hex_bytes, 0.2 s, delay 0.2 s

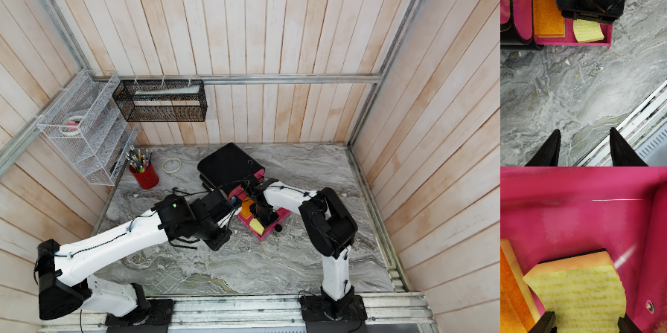R 45 850 428, 1 100 10, 62 7 -78, 48. L -95 679 297, 25 93 26, 71 0 -70, 47. Camera 880, -1 77 64, 100 1 0

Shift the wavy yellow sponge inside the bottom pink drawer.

8077FB7DB80A7FB80186880080080080080080080C
